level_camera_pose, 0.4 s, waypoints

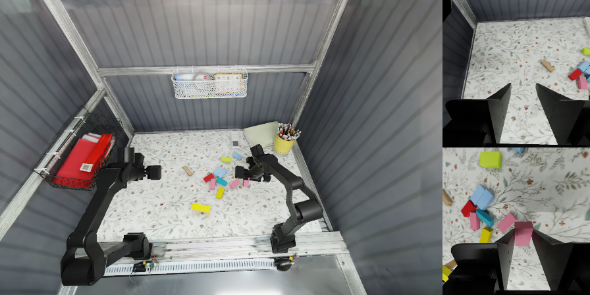R 127 815 445, -30 94 19, 95 30 2, 25. L -363 682 412, 0 82 57, 100 0 0, 44. Camera 892, -1 78 63, 100 2 0
R532704361470594519595530502025 L409671353500582557600500500044

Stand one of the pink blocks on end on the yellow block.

R510700358456584531586529543019 L409671353499582557600500500045
